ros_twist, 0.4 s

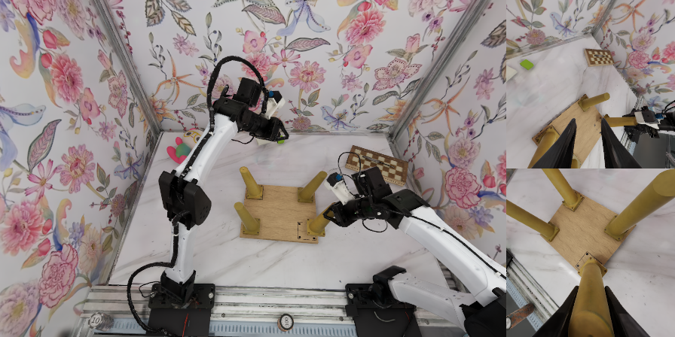R 212 -161 157, 32 44 -84, 54 -81 -22, 35. L 418 -8 299, 24 -73 -64, -63 -62 47, 34. Camera -148 75 858, 61 1 -79, 0 -100 -1

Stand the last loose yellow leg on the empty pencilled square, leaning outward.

right_twist: {linear: {x: -0.025, y: 0.026, z: -0.029}, angular: {x: -0.03, y: 0.03, z: 0.07}}
right_gripper: {position: 0.024}
left_twist: {linear: {x: 0.000, y: 0.000, z: 0.000}, angular: {x: 0.00, y: 0.00, z: 0.00}}
left_gripper: {position: 0.034}
